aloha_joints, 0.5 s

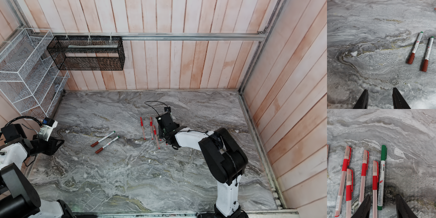R joints 33 109 63 -4 21 21, 422 -96 57, 69 4 -72, 7 -100 2, 37. L joints 35 81 50 -30 35 45, 319 409 117, 65 -25 -72, -34 -94 2, 35. Camera -129 -61 878, 64 -1 -77, -2 -100 0
[0.614, 1.415, 0.872, -0.528, 0.615, 0.779, 0.37, 0.582, 1.899, 1.099, -0.074, 0.359, 0.367, 0.39]

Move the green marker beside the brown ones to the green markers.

[0.614, 1.415, 0.872, -0.528, 0.615, 0.779, 0.38, 0.500, 2.156, 1.427, -0.135, 0.329, 0.334, 0.29]
